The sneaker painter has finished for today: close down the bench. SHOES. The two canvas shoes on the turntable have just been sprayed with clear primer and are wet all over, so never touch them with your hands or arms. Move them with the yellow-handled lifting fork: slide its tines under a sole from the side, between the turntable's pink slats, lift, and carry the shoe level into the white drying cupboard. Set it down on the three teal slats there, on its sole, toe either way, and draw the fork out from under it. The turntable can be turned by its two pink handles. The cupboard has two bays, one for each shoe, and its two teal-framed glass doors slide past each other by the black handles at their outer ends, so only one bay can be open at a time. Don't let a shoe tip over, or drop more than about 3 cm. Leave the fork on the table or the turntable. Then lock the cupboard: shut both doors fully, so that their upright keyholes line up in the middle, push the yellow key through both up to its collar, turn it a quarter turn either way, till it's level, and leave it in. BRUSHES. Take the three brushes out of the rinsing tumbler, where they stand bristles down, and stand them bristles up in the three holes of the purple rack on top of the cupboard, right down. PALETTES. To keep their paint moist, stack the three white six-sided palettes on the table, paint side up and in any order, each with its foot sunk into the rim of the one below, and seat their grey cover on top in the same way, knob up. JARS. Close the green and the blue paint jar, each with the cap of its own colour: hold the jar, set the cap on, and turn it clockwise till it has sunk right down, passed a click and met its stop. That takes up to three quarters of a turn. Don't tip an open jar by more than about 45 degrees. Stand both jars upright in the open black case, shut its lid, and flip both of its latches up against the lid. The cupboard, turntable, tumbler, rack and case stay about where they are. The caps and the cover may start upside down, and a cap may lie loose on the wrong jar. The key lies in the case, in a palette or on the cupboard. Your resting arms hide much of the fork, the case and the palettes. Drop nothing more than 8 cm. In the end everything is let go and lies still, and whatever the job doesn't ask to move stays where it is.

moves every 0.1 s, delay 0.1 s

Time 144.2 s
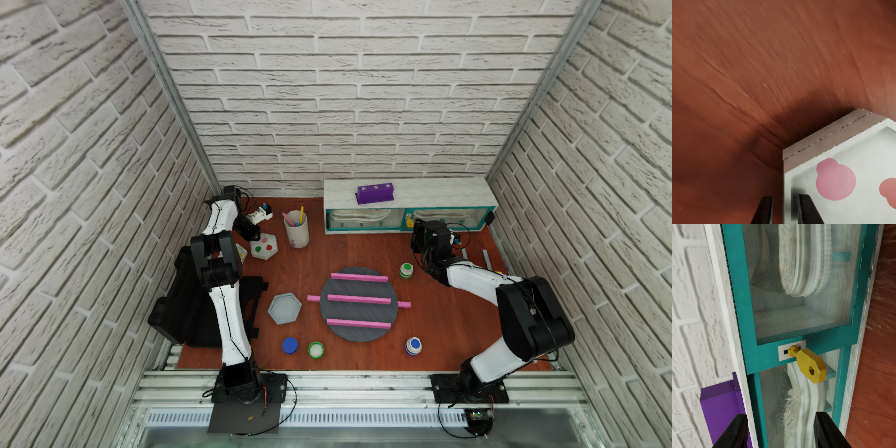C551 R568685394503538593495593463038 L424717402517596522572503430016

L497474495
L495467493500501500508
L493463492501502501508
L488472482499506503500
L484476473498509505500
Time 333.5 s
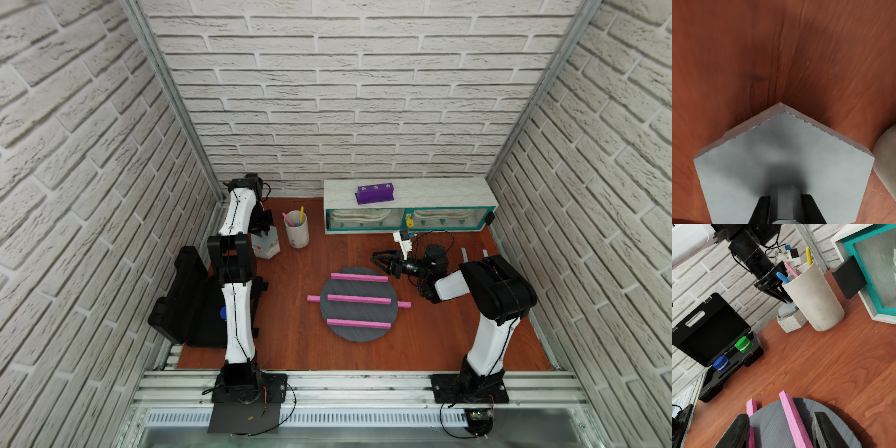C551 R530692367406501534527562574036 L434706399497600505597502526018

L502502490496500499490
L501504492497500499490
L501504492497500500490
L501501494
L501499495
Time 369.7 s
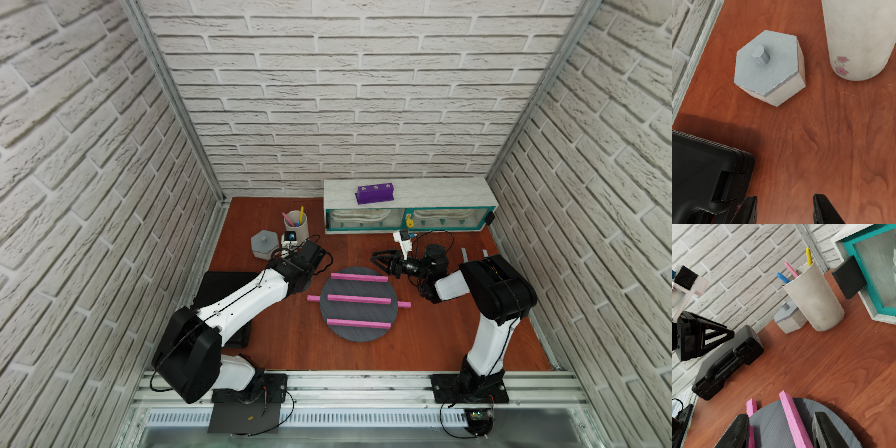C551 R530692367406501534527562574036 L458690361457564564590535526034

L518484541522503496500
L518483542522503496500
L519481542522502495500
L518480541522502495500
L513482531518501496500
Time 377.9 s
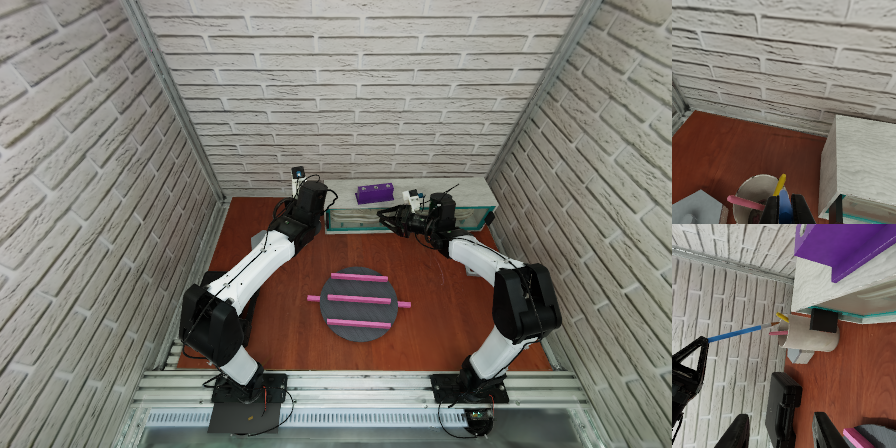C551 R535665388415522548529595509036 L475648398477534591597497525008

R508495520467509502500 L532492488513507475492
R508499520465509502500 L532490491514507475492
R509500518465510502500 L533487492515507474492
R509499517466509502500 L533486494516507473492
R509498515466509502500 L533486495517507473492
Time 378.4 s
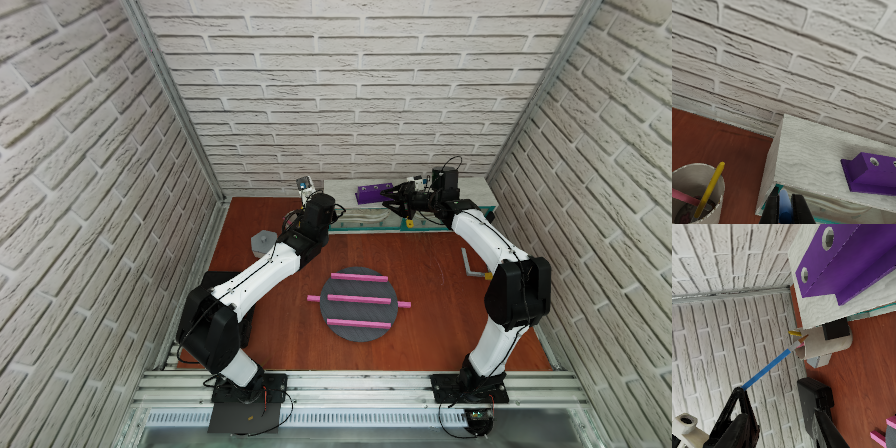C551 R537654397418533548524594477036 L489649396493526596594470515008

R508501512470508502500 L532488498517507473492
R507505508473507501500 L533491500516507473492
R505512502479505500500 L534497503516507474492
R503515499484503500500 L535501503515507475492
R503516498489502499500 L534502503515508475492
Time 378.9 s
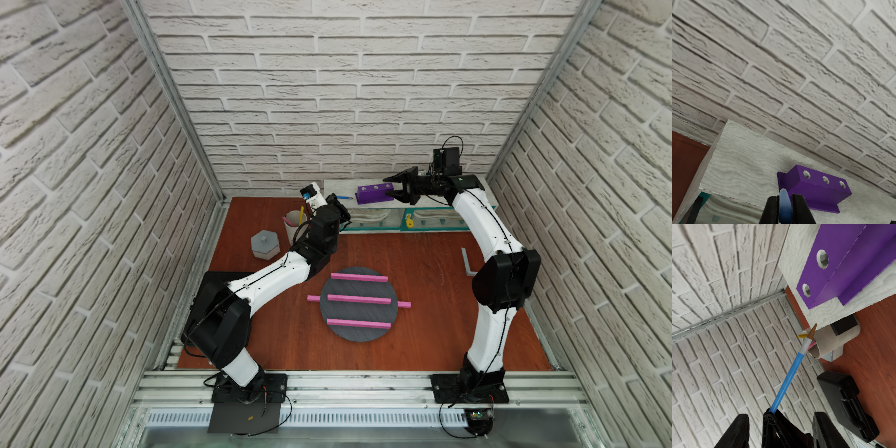C551 R538648402421542544519586453037 L501646397504508600581442501008

R502513500493501499500 L533500503516508474492
R502510502495501499500 L531500504516508475492
R502508503496501500500 L528500503515507477492
R502506503 L523498501512506480492
R502503502 L519493500511505483492
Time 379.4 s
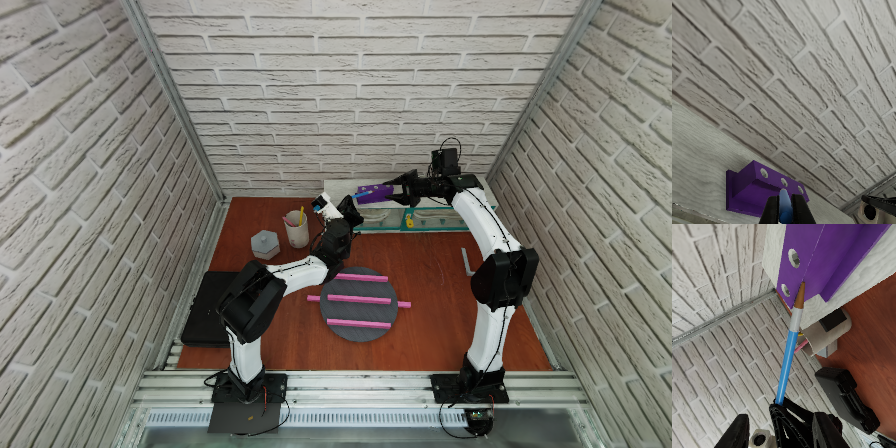C551 R538651401421545542519582446037 L513651401511491599564425486008

R500500501 L515488500510505485492
L513487500510504487492
L512491500508504489492
L513495500506504491492
L513497499505504492492
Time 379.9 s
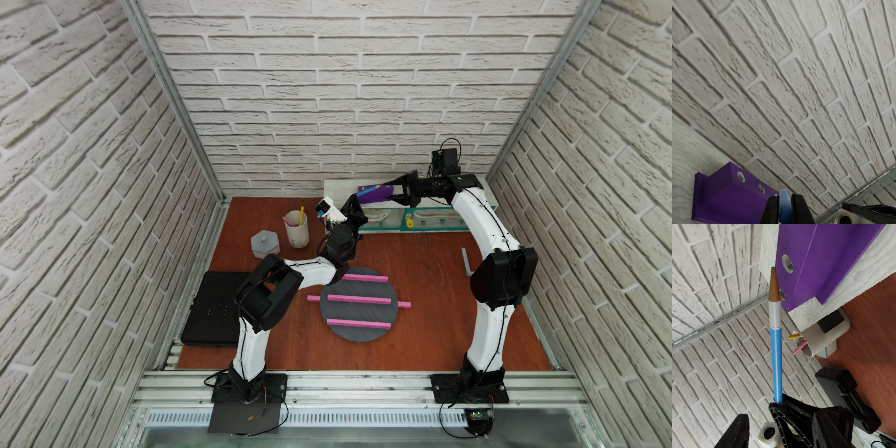C551 R539652402422546542518581445037 L516651403511480597553418477008

L514498499505504493492
L513498498504504494492
L511498497503504496492
L508497496502504497492
L508496496502503498492
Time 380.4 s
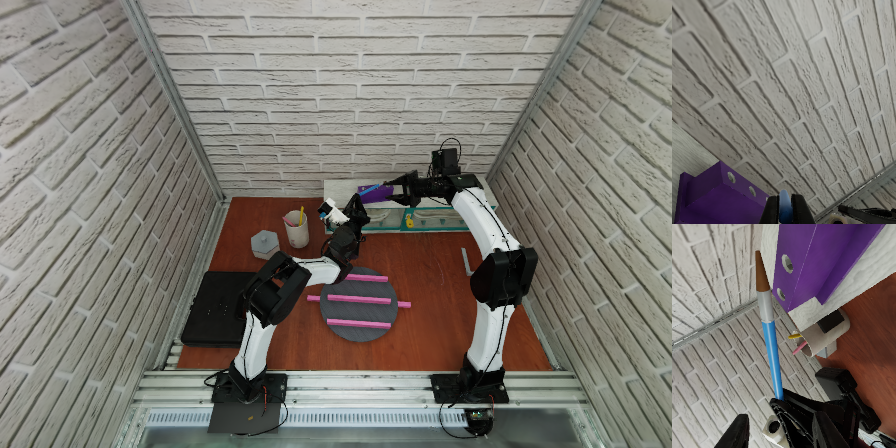C551 R539652402422546542518581445037 L518651404511475596547416473008

L508497496501503499492
L508498496500503499492
L507500497
L505500498
L502500499
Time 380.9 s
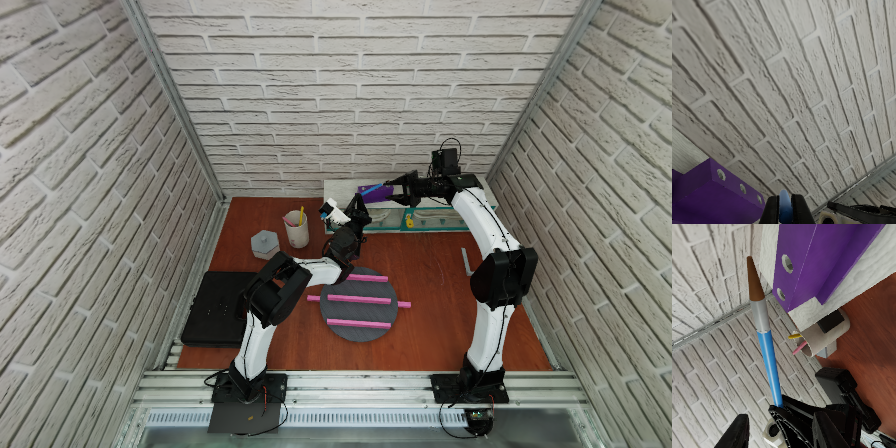C551 R539652402422546542518581445037 L520650403512474596545416471008

hold
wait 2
R492502505502498498500
R485504509503497498500
R483506511503496497500
R481512506501496497500
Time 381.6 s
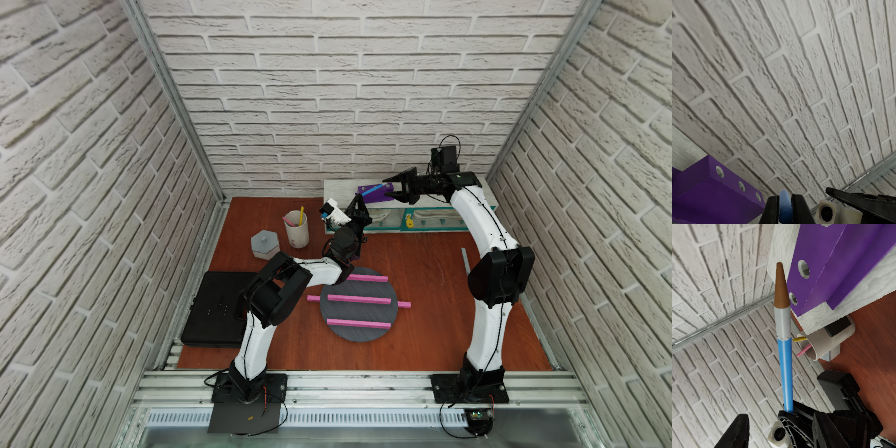C551 R537650404422545543519583448037 L520650403513474596545415471008

R483513504500497497500
R487512502499498497500
R490509502
R491508502
R491509501
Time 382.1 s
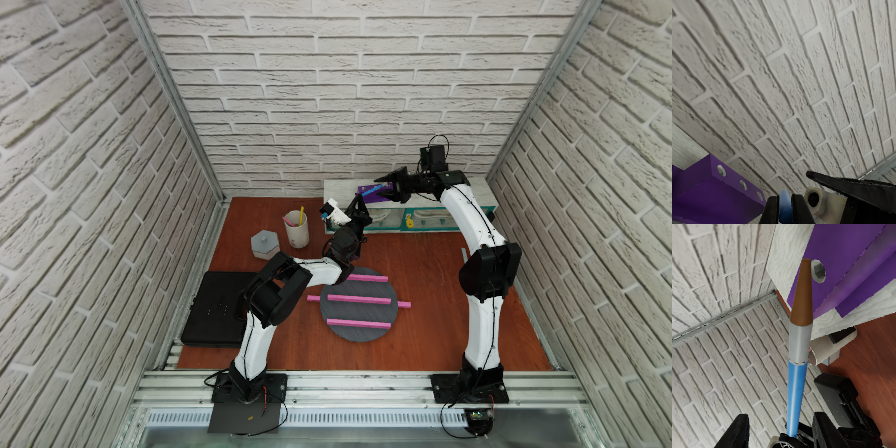C551 R532653407421546541522583449037 L520650403513474596545416471008

R490510501
R490511501
R492509501
R495506501
R496504500
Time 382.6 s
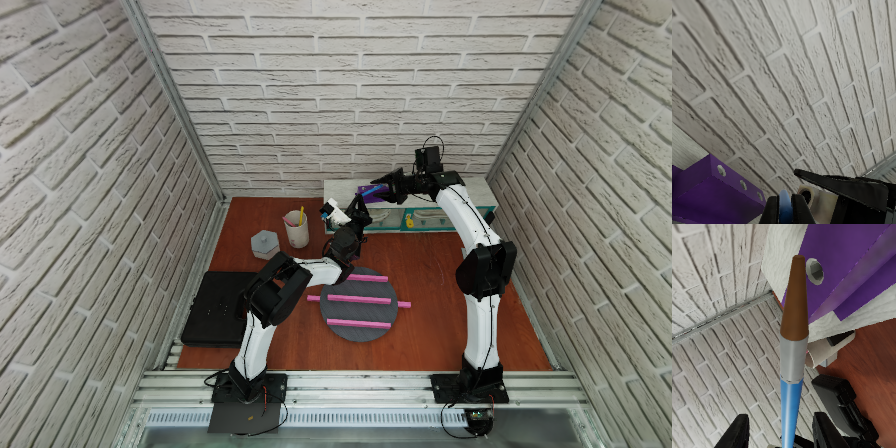C551 R530655407421547540523583449037 L520650403513474596545416471008

R497502500
R497502500
R497502500
R497502500500499500464
R497502500500499500464
R498502500500500500486
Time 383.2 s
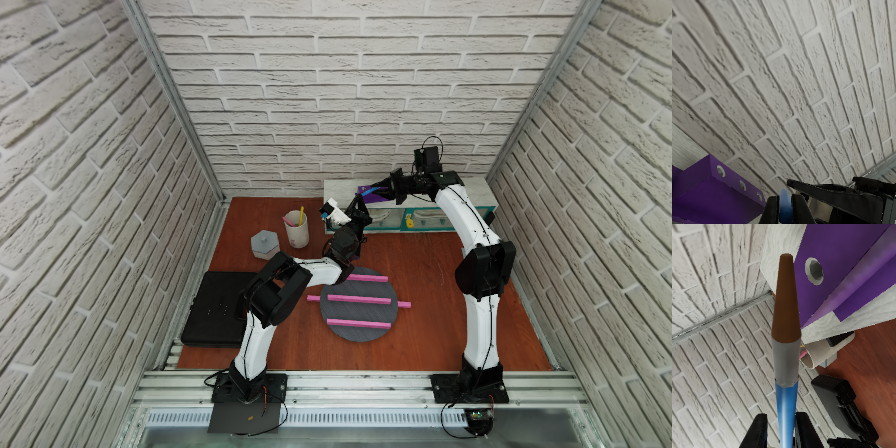C551 R529656407422547540523582448012 L520650403513474596545415471009

R499500501501500500493
R499500501501500500493
R499500501501500500493
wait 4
L501501499500501501526
L501501499500501501526
L501501499500501501519
R502504498 L499502501
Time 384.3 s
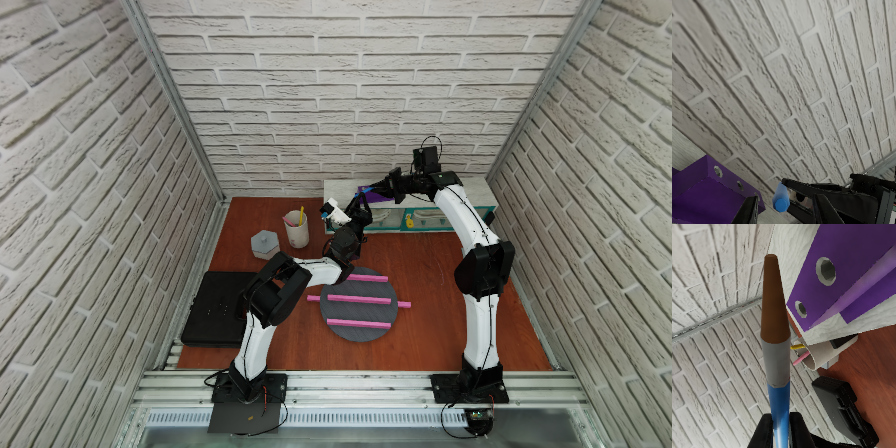C551 R528655408421546541523584451009 L521650403514474595545416470033

R503505497 L498503502
R503503497 L497503502
R503501497 L497503502
R503500498 L498502501
R502500498 L497505488
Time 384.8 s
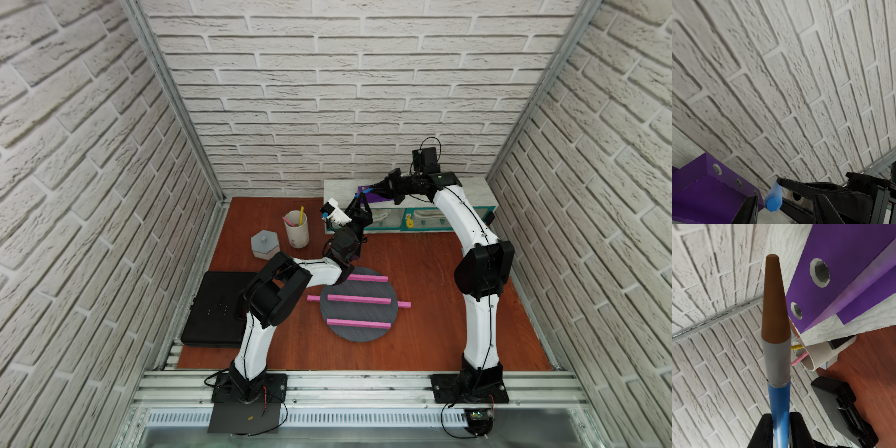C551 R528656408421547541524583450009 L521650403514474595545416470033

R501499498 L496509474
R500497499505499496493 L490509472
R500495501510498492493 L487501475502498499500
R501493503516497487493 L473497488501497502500
R500490503520497485493 L460498496499496506500
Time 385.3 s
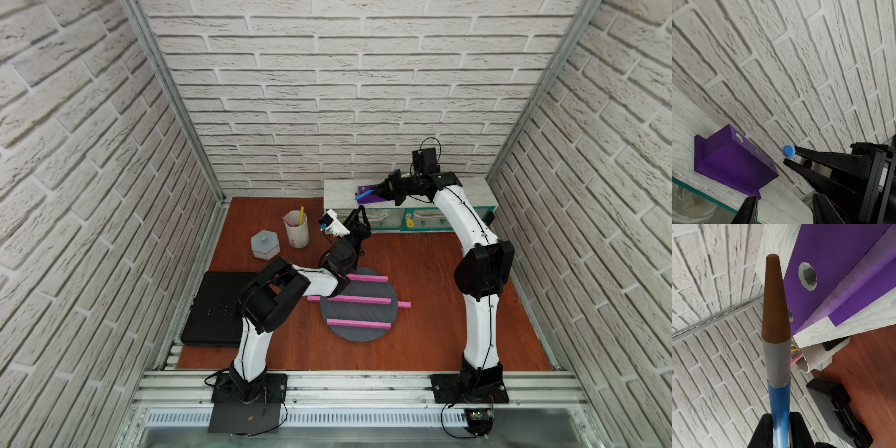C551 R529657408423549541527583451009 L519657394518479596549417473033

R498491503517497487493 L466497501500497505500
R498492502516497488493 L465502505498498508500
R499489501516497489493 L468510505496500512500
R500486502517498488493 L462517504493500515500
R499484501515498491493 L471512505495500512500
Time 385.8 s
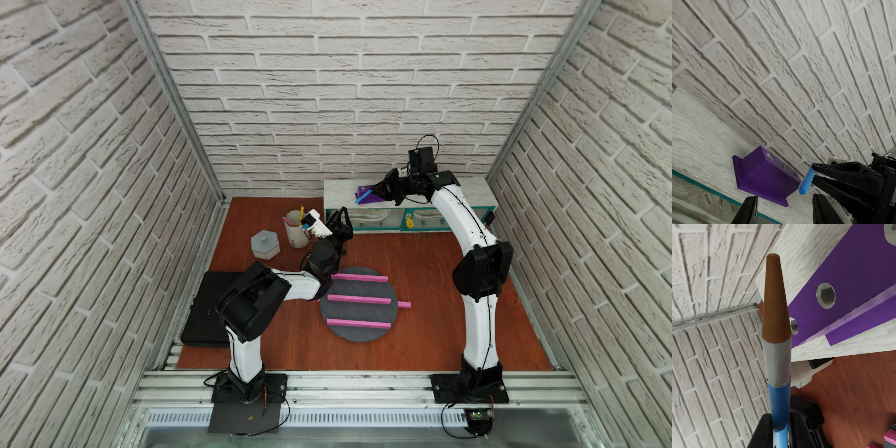C551 R530659409429554546541584465009 L504657394516483597557421477033

R499482500515498491493 L472511504495501512500
R499480500517497491493 L472515504494502513500
R500478500518497490493 L463519504493501516500
R499477499517498492493 L470513504495500512500
R499474500518498492493 L473513503495501512500
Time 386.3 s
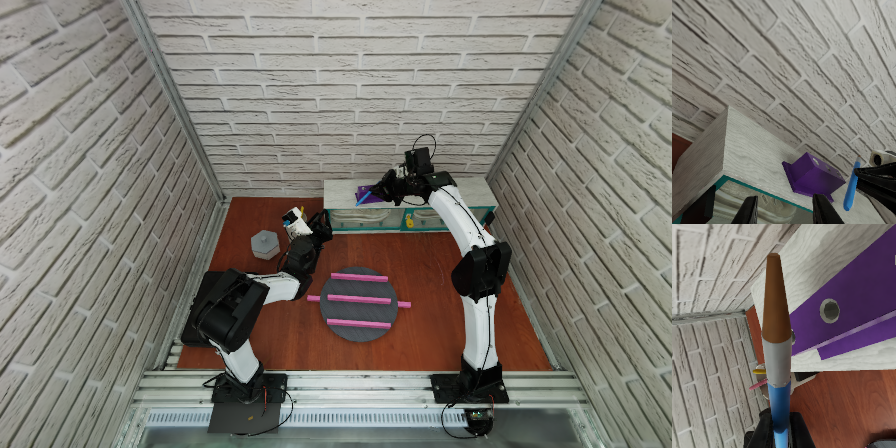C551 R530660410434557550551582474009 L489662395517492598569430483033

R499474501519498491493 L472515503494502514500
R499473502520497490493 L463518503493502516500
R499474502518497492493 L469514504495501512500
R499475502518498492493 L472515503494501512500
R500475502519498491493 L473518503493502514500
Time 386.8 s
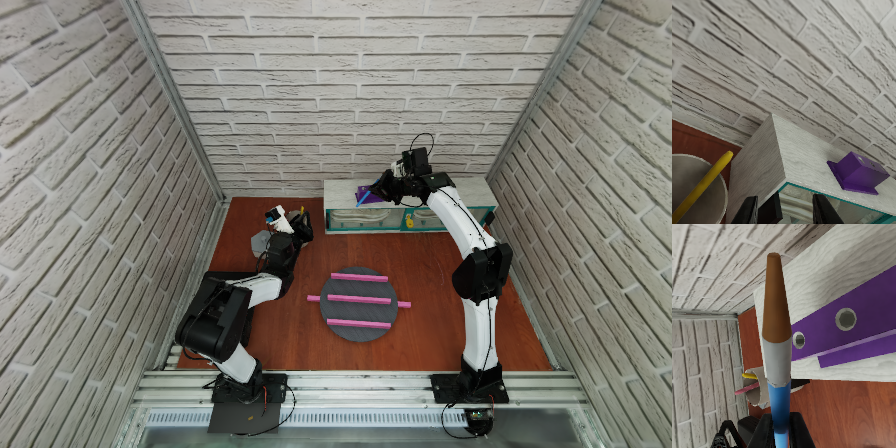C551 R530660410439557555560578486009 L475666396516501599580441488033

R500474502520498490493 L466521503493502516500
R499472502518498492493 L470516503495500512500
R499470502520497491493 L473518503494501512500
R500471503520497491493 L476519503494502512500
R500472502520497491493 L475518504495502512500
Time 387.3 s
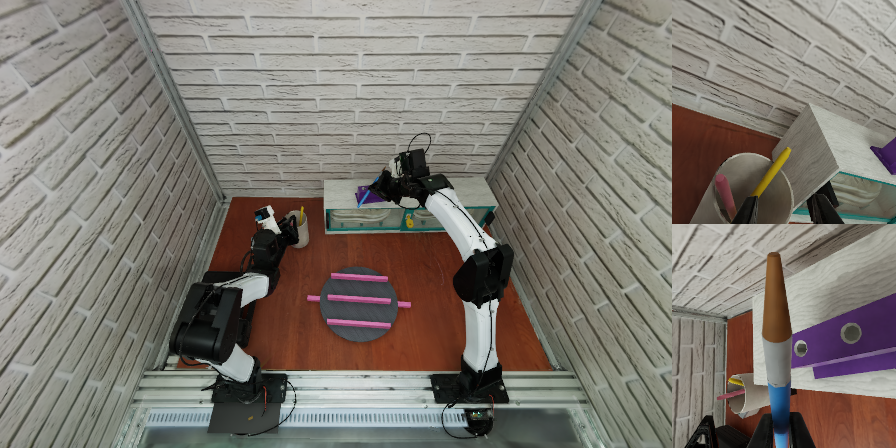C551 R530659411443557560569572497009 L463673397516512598588453491033

R499472502518498493493 L480512504497500509500
R499471502519498492493 L486511504497501508500
R499471503520498491493 L488512504497501507500
R499471502520498491493 L484512505498500506500
R499470502518499494493 L487509506499499505500
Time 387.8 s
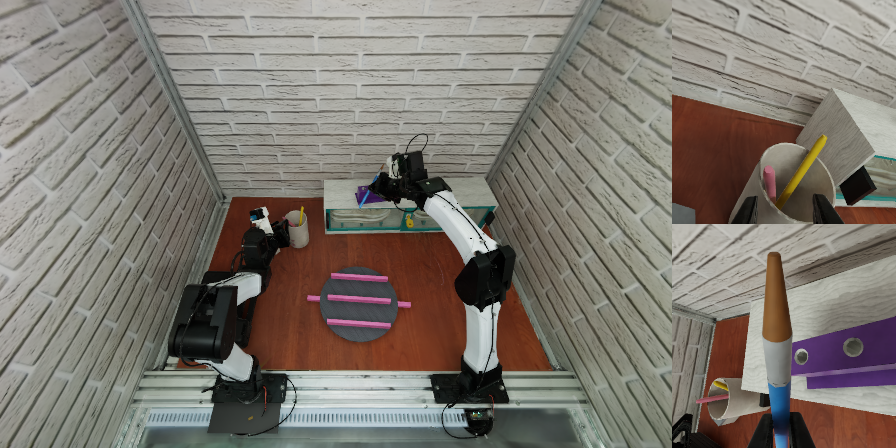C551 R530659412447555565577563509009 L456678397516519597592462492033

R500469503520498492493 L493508506499500503500
R500468504524497489493 L496508505
R500467504527497486493 L496507505
R499466504529497484493 L495506505
R498463505530497484493 L495506506
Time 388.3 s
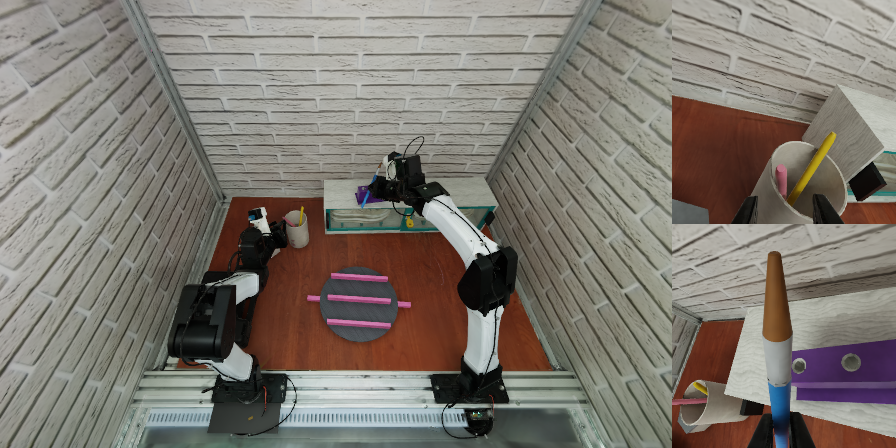C551 R530659413452551571584550521009 L455679397517519597593465491033

R500461506530497484493 L496504505
R501461506530497484493 L497499504
R501461506530497484493 L499494504
R501461505531497484493 L499493503
R500460505531497484493 L499495502
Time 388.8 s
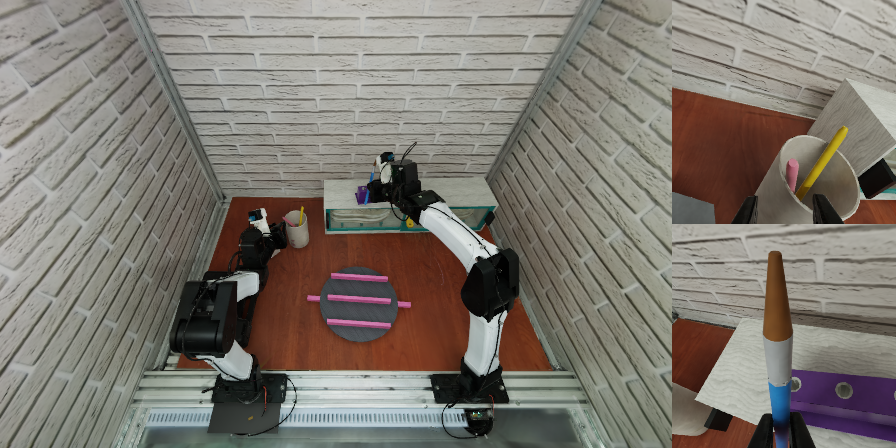C551 R530657415457543580590524536009 L454681398516521596593465492033

R500461503525498489493 L499497501
R500461502519499495493 L499498501
R501463500515500499493 L499498501
R501466499512500501493 L499498501
R501469498510501501493
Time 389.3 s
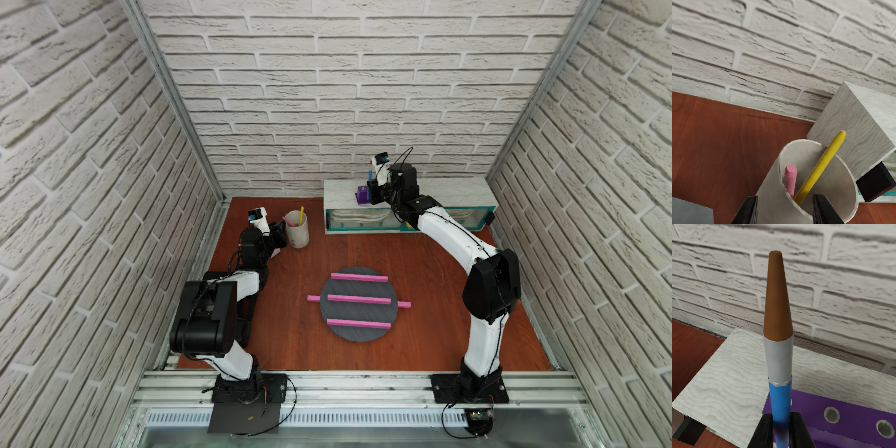C551 R530655417459535584591506542009 L454681398516521597593465492033

R501470498509501502493
R500474498507501502493
R500482498505500502493
R499493499
R499502501
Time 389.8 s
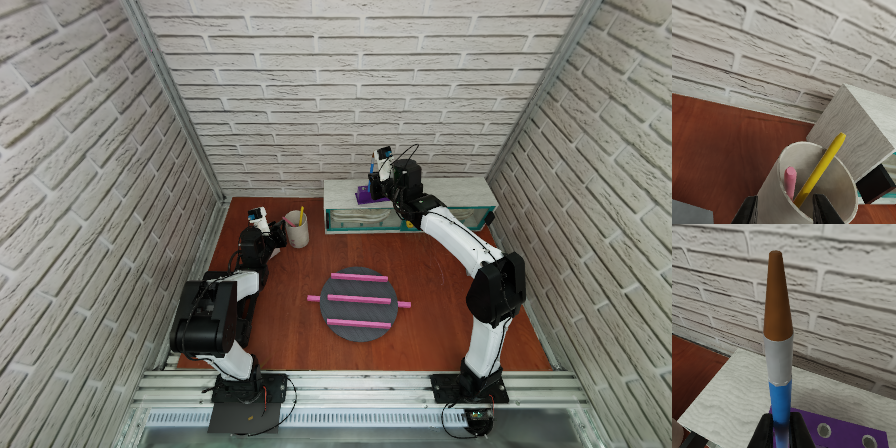C551 R531646416459526587591504542009 L454680398516520597593465492033

R499506501
R499506501
R500506501
R499506501
R499506500
R499506501
R500506501
R499506500
R497506506 L504502504501499501500
R494507512 L508503509502498502500
R492507518498500499493 L509504515502499502500
R491506520 L509503517
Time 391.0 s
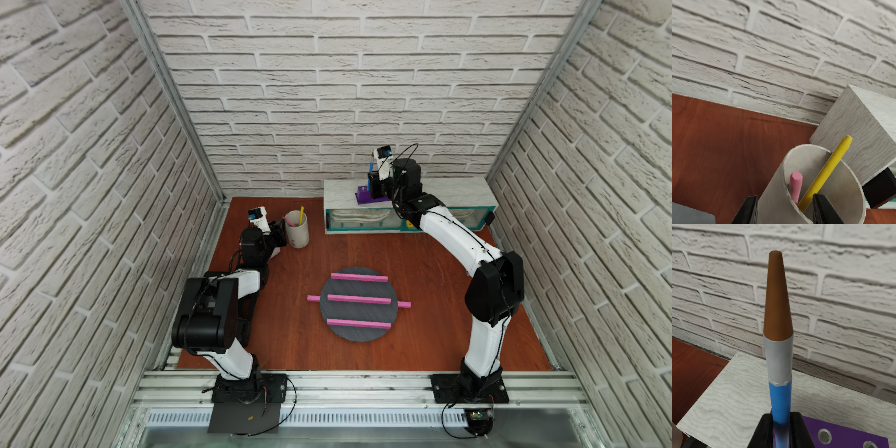C551 R530647418459526587591504542009 L454682400514520597594466493033

R492503518 L506501516
R494502516 L505500513
R496501511 L505500507
R498502506 L505500503
R500502503 L505499500
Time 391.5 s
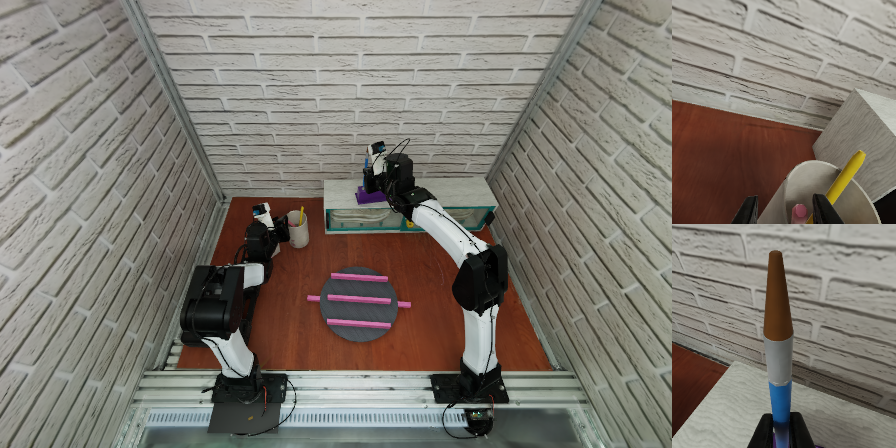C551 R527648424459527587591504542009 L455683406514519597594466494033

R500501503 L504499500
R500500503 L505500500
R500500503 L505500500
R500503503 L504500500501500500466
R500508502 L502500500500500500466
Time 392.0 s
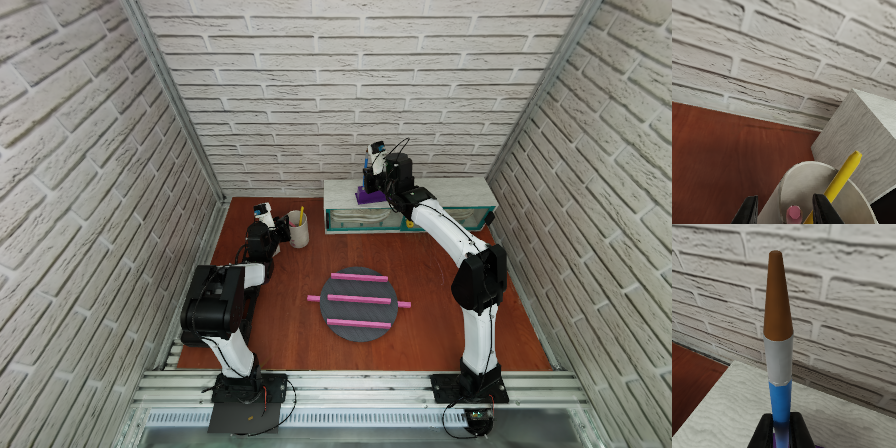C551 R527648424459527587591504542009 L456683406514518597594467493023

R501510501 L500501499500499500488
R501513501 L499503499499499500492
R501515501 L499503499499499500492
R501514501 L499503499499500500492
R500511502 L498503499
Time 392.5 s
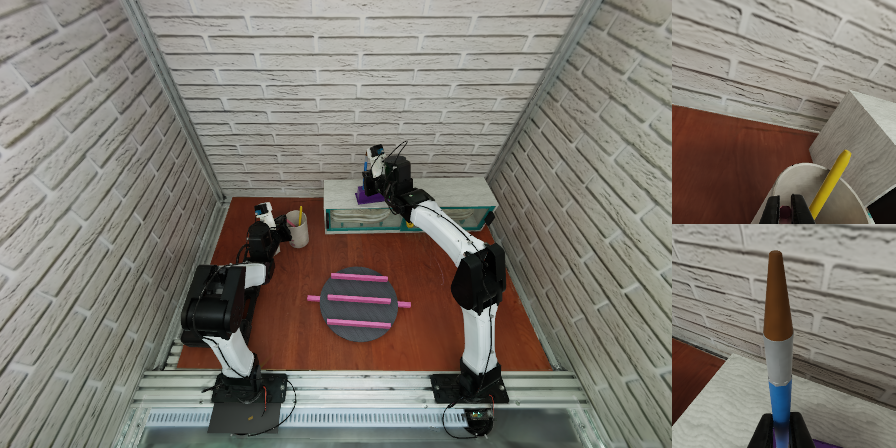C551 R527652424459529586591504542009 L456682406514518597594467493008

R501510501 L499503499
R501508501 L500502499
R500509500 L501503499
R500507501 L500503499
R500508500 L500502499
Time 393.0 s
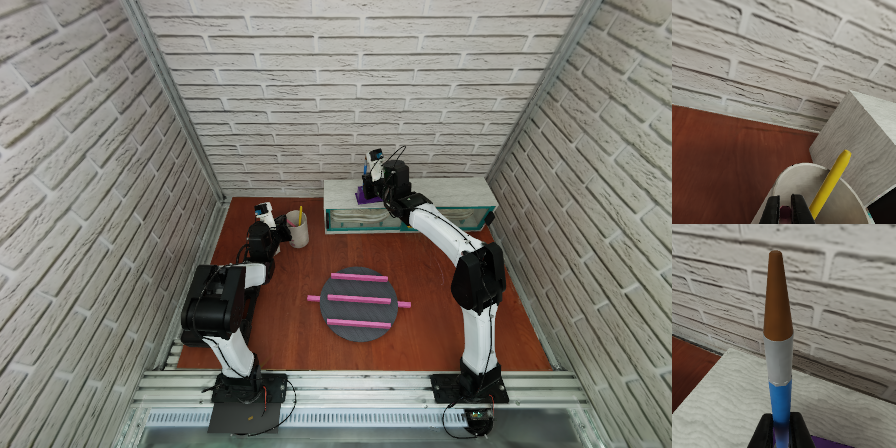C551 R527656425459529587591503542009 L456682406514518597594467493008

R500505500 L500502499
L501502499
L501502499
L501502499
L501502499
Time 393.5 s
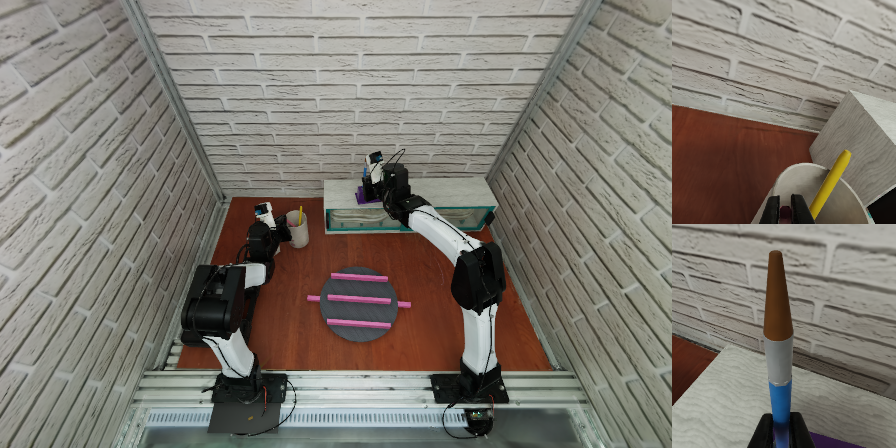C551 R527658425459529587591503542008 L456682406514518597594467493008

R501496500 L501502499
R501495500 L500502499
R501496500 L500502499
R501496500 L500502499
R501496500 L500502499
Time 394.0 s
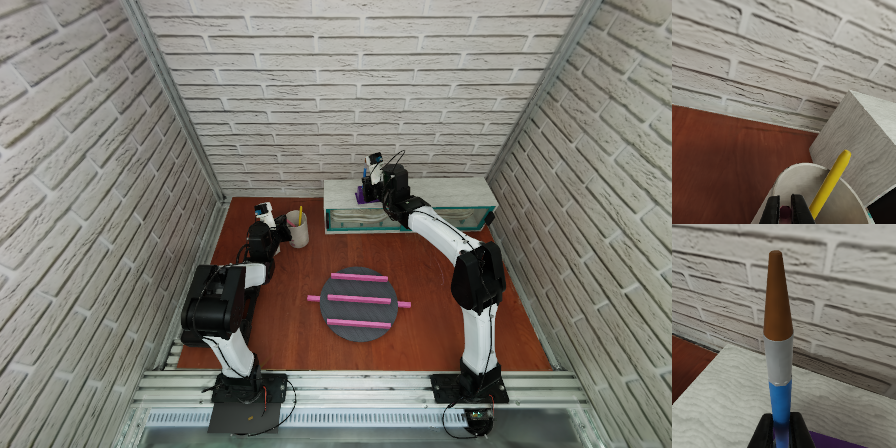C551 R527658425459528587591503542009 L456682406514518597594467493008

R501496500 L500502499
R501496500 L500502499
R501496500
R500496499
R500496499
R500496499
R501503500
R500509500
R500514499 L498489500
R500516499 L497476501
R500510499 L494462500
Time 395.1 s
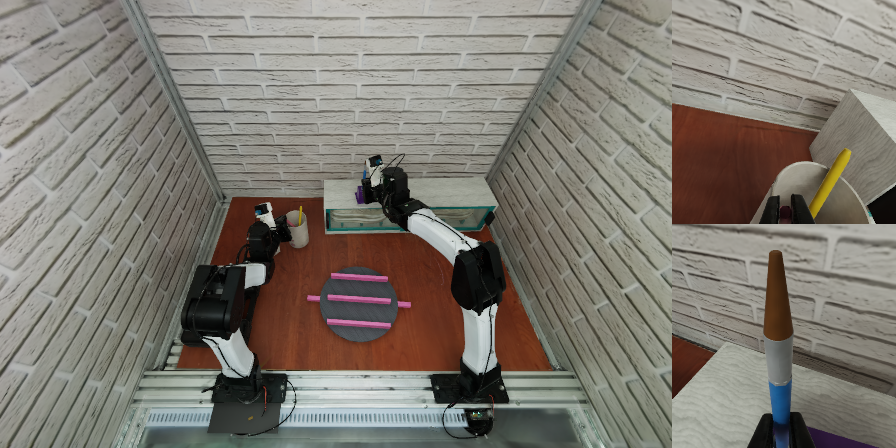C551 R527661425459527587591503542009 L456682406514519597594467493008

R500505500 L490448502
R500504499 L489445504504499500492
R501505499498500499519 L493441504505500500492
R500504499498500499519 L497443502504501500492
R500504499498500499515 L498443501503501500492
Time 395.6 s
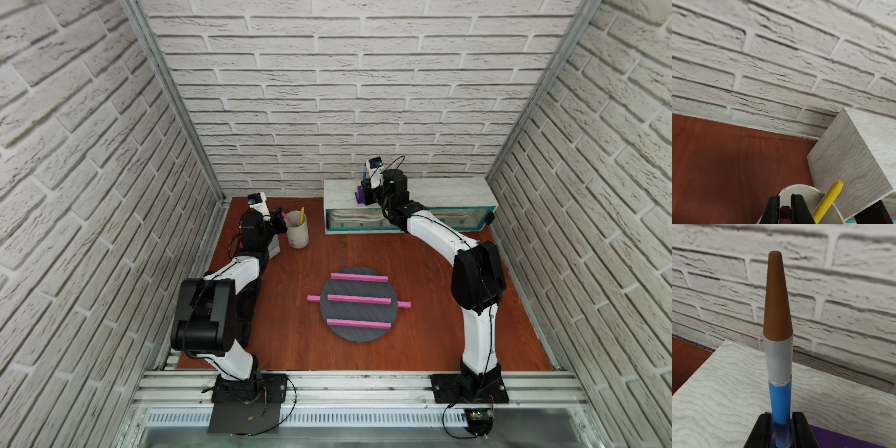C551 R527662425459526587591503542019 L454671406513522597594467495008

R500504499 L497437501504501500492
R501504499 L497435500505501500492
R501504499 L498449500504501500492
R506502487 L501459498504500498492
R511499475 L504467497504499496492
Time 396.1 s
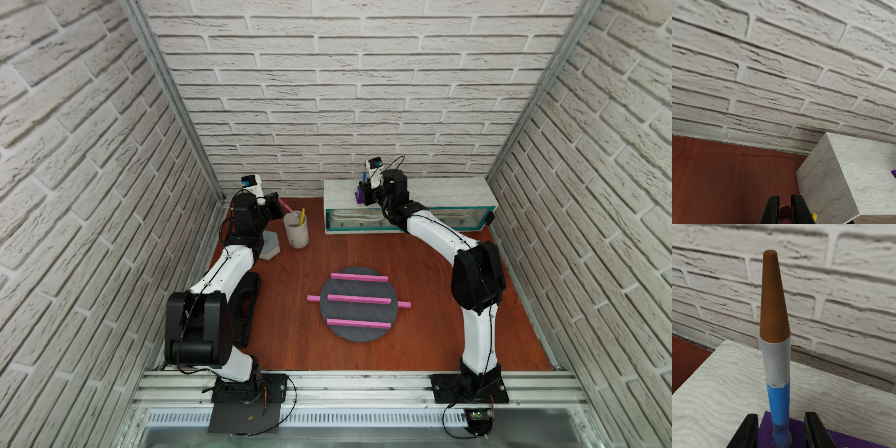C551 R527662425459527587591503542026 L453655407513521597594467495008

R513496470497501501509 L512472496506497490492
R512487474497503504509 L519471495509495485492
R508487482494506508500 L528475493511494479492
R506498486488509510500 L532480492513493475492
R505509488483511511500 L532484493514491472492
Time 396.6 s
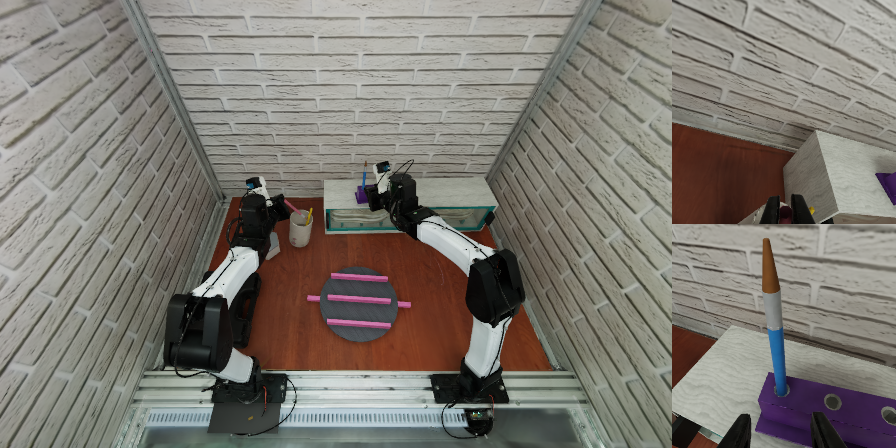C551 R531660415460530587592508539034 L460656404512522597590457499008

R504513488480513512500 L529483494514489471492
R504507488480514514500 L527483496515488470492
R504501488481515515500 L526486499515487469492
R505502488481515514500 L525494499513487469492
R506504487480515514500 L524496499512486469492
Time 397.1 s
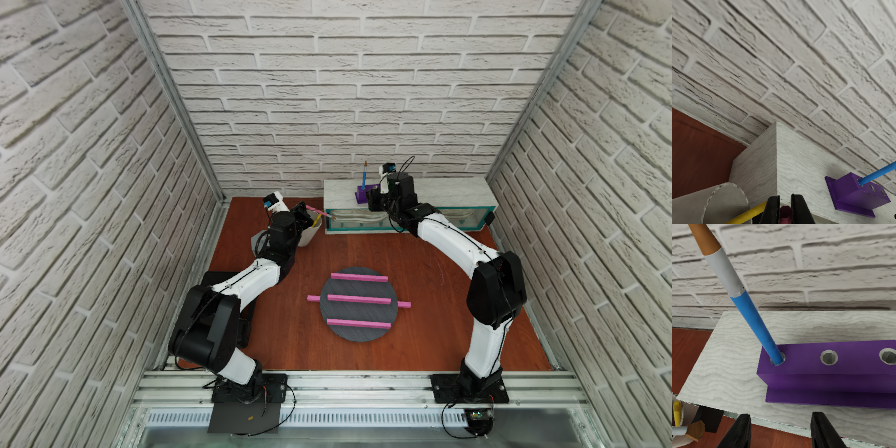C551 R533663411466544583593529522034 L476660401509513599574433502008

R505506487480515514500 L523494498513486468492
R505508487479515514500 L524493499514486467492
R505511487478515513500 L524495498513486467492
R504514487478514513500 L524497498513486467492
R504520487477514513500 L524494499513486467492
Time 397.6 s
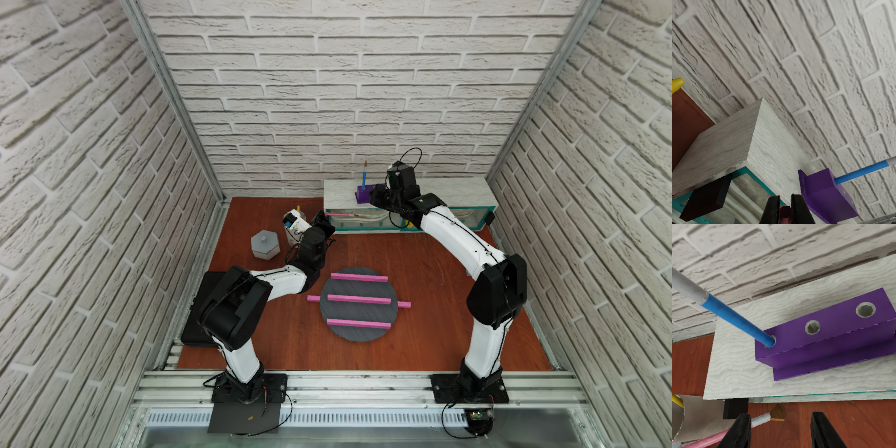C551 R534660406471555578587548499034 L490668399500507600551414506008

R503527487475513512500 L525490501514487466493
R503529488474513512500 L526489502514487465492
R503527488474513512500 L527492502514487465493
R505525488475514513500 L528497502513488465493
R506523488476513512500 L526500501511489467493
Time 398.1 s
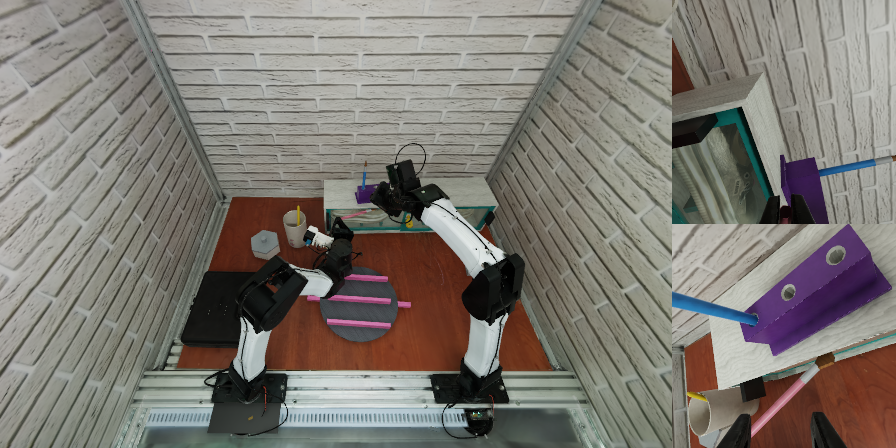C551 R533662401471567568576559474034 L504674399489501599521402503008

R504522490480510509500 L516494501510491472493
R503521491482509507500 L512490501510491475493
R502521492484508506500 L511488502510492477493
R502520493485507506500 L514488503510493477493
R502518495487506505500 L512486504510494478493
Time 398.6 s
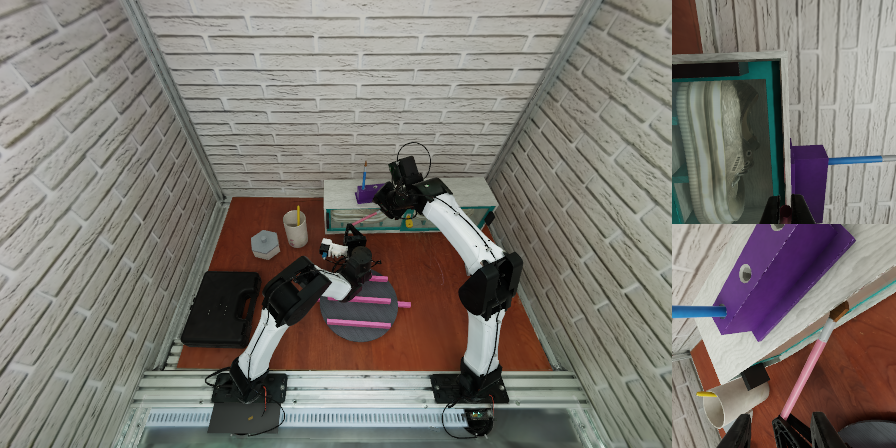C551 R534664397469575558564562455034 L512681398480500598502400501008

R502517497489505503500 L508483504510496480493
R502516497489505503500 L507482505510497481493
R502516497489505503500 L507480505510497482493
R502517497488506504500 L509480506510497481493
R503517497488506504500 L510480506510498481493
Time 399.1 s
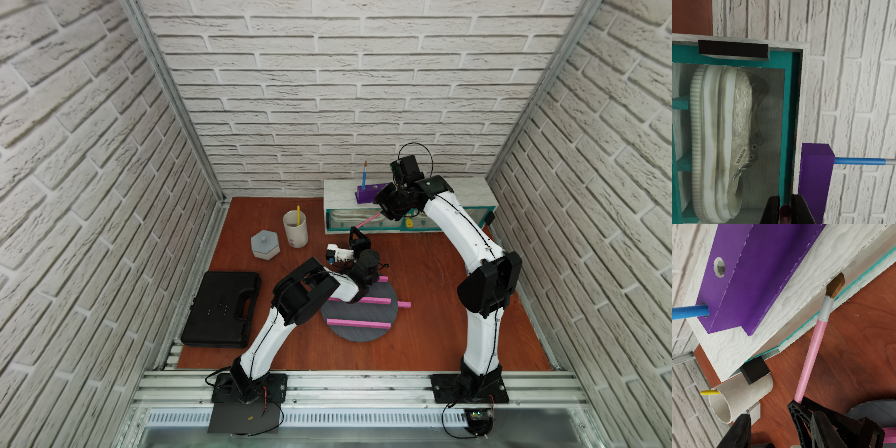C551 R534664395467578553557561445034 L515684397475501597494400499008

R502517496488506504500 L510480506510498481493
R502516497490504503500 L508478506510499483493
R501515498492503501500 L507476507510500484493
R501514500494502500500 L505475507510501486493
R501514501495501499500 L505474507510501486493
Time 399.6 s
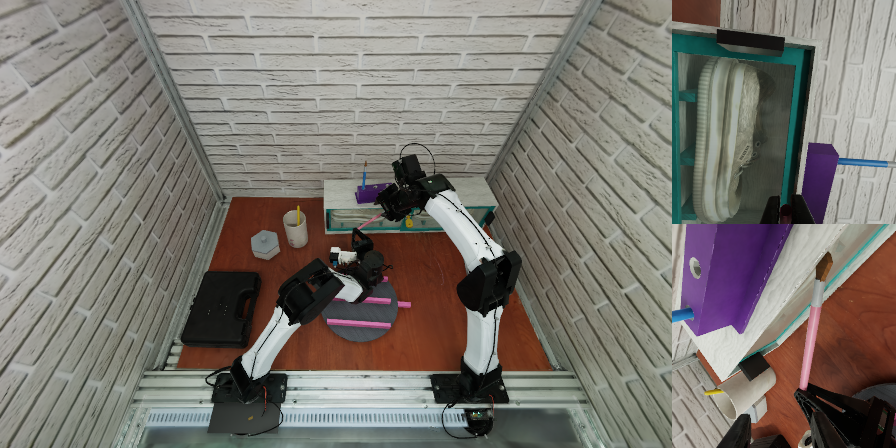C551 R535665394466580549551560438034 L516685397473501596489401498008

R501514501495501499500 L505474507510501486493
R501514501495501499500 L505474507509501486493
R501513501496501499500 L504474506509501486493
R501508500497500499500 L503474504509501487493
R501502500 L502476503509501487493
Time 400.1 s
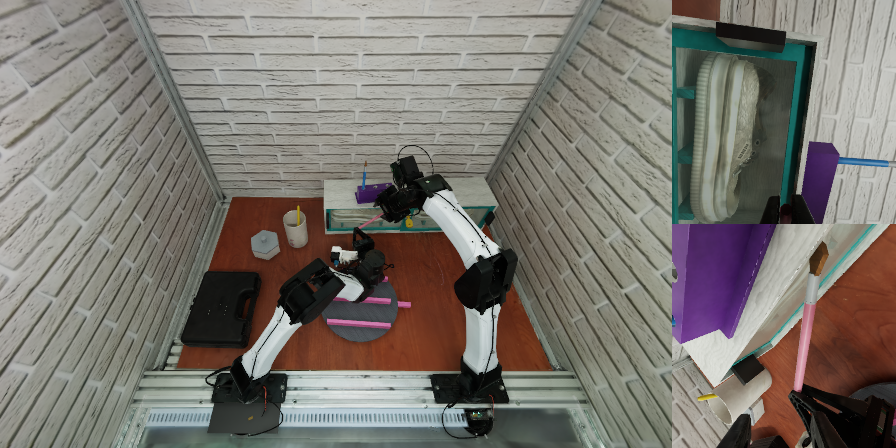C551 R535668394467582546551557436034 L517685398472501596488401497008

L501477503508501488493
L500478502508501488493
L501480500507501490493
L502482499507502491492
L502484499506502493492
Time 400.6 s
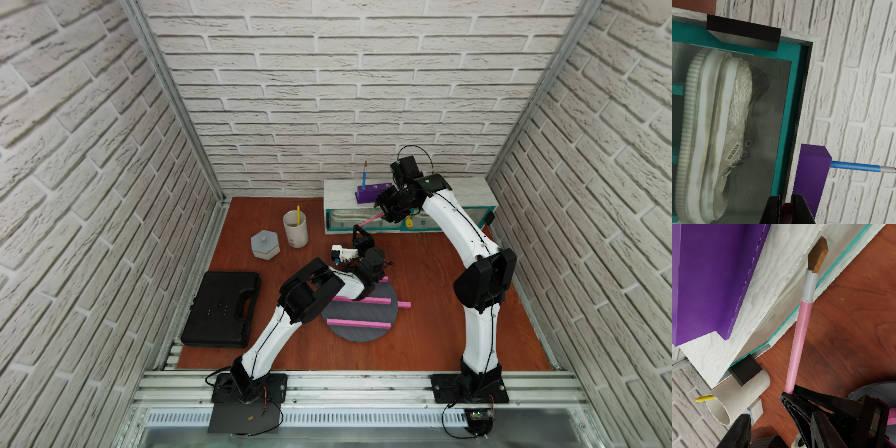C551 R535668394467583545551556435034 L517683399472499596484402494008

L501487498504501495492
L501490498503501496492
L500492499502500498492
L499494499
L498495499
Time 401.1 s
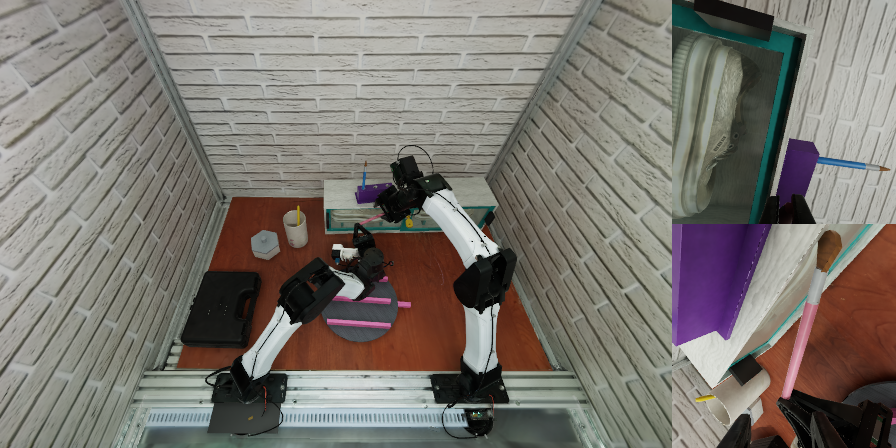C551 R535668394467583546551556435034 L518680399474497596478403491009

L498496499
L498498499
L498524499490498515492
R501503499 L501546501485499521492
R502505499 L502547500484499521492
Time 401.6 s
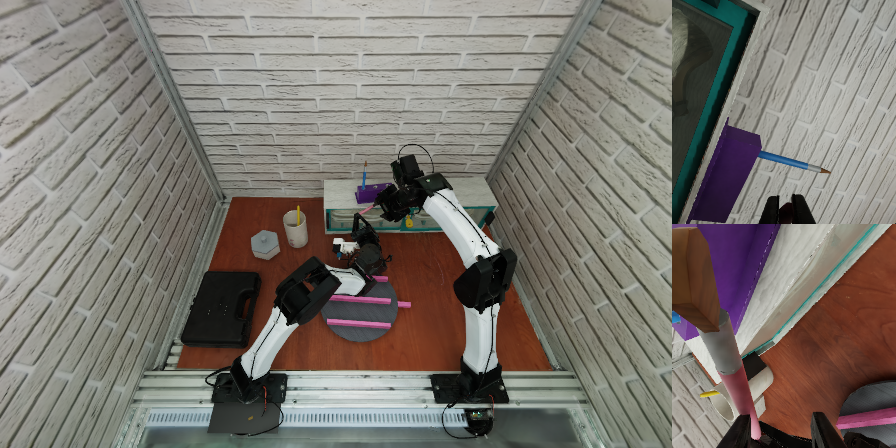C551 R534667394465582546551558436035 L516667398472488595460411477009

R502505499 L503545501485499520492
R502505499 L504540502486499519492
R501504499 L504535503488499516492
R501502500 L503530502489499514492
L502523502491499510492
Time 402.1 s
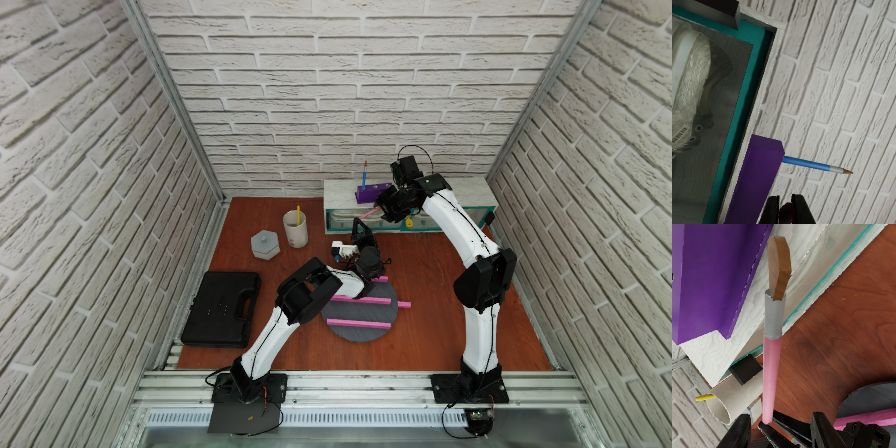C551 R535668394467582546551556436035 L517674398473492596469406483009

L501513501494499507492
L500507501496499504492
L500504501
hold
hold
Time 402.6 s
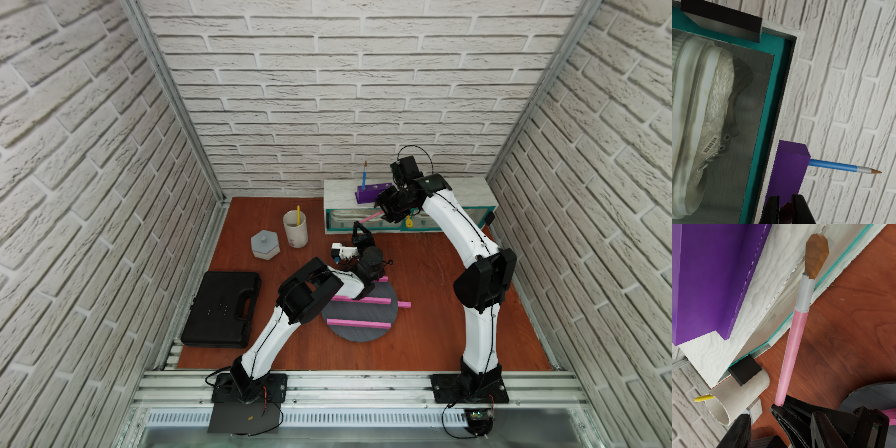C551 R535668394467583545552556435035 L517678399473496596477403489009

hold
R500508504498502505500
R500516509496504510500
R500520512496505514500
R497514515498504515500
